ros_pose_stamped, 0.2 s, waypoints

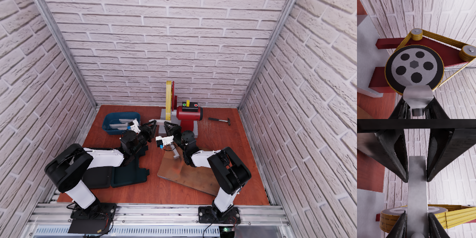R 392 -24 212, 76 65 1, 1 -2 100, 27. L 395 42 213, 87 -48 0, -1 -3 100, 27. Camera -132 -80 887, 65 -1 -76, 2 -100 3
right_pose: {position: {x: 0.3917, y: -0.0240, z: 0.2120}, orientation: {x: 0.302, y: 0.637, z: 0.648, w: 0.287}}
right_gripper: {position: 0.0270}
left_pose: {position: {x: 0.3951, y: 0.0422, z: 0.2133}, orientation: {x: 0.616, y: 0.349, z: 0.369, w: 0.602}}
left_gripper: {position: 0.0272}

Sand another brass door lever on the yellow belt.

right_pose: {position: {x: 0.3909, y: -0.0434, z: 0.2157}, orientation: {x: 0.307, y: 0.632, z: 0.647, w: 0.298}}
right_gripper: {position: 0.0000}
left_pose: {position: {x: 0.3955, y: 0.0226, z: 0.2179}, orientation: {x: 0.614, y: 0.341, z: 0.373, w: 0.606}}
left_gripper: {position: 0.0250}
